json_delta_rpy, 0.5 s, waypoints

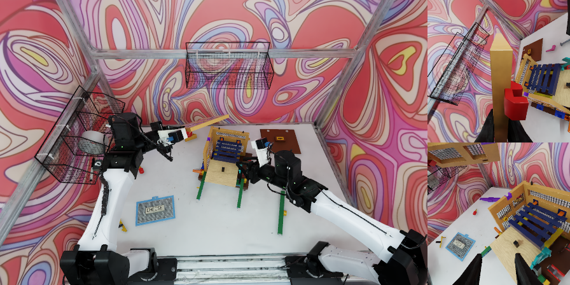R 301 -45 272, 64 69 -33, 60 -72 -34, 37. L 358 167 390, 60 -77 -22, -60 -25 -76, 12. Camera -119 63 905, 63 -1 -77, -2 -100 -1

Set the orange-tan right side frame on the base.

{"right": {"position": {"x": 6.0, "y": -2.1, "z": 24.0}, "rotation": {"roll": 18.5, "pitch": 16.2, "yaw": -4.0}}, "left": {"position": {"x": -15.5, "y": -29.8, "z": -50.0}, "rotation": {"roll": 10.6, "pitch": -20.1, "yaw": -5.2}, "grip": 0.00}}
